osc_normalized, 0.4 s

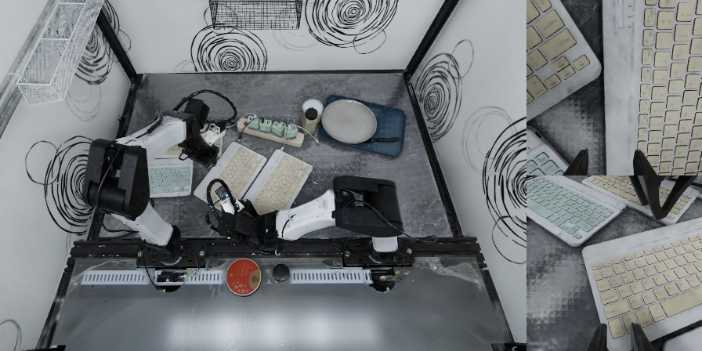R 134 144 61, 66 53 -53, 63 -77 0, 21. L 291 209 63, 11 -14 -98, -53 -85 6, 34. Camera -168 28 854, 45 0 -89, -1 -100 -1

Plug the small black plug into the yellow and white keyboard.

[0.000, 0.000, 0.000, 0.000, 0.000, 0.000, 0.52, 0.303, -0.179, 0.107, -0.235, -0.591, 0.040, 0.44]
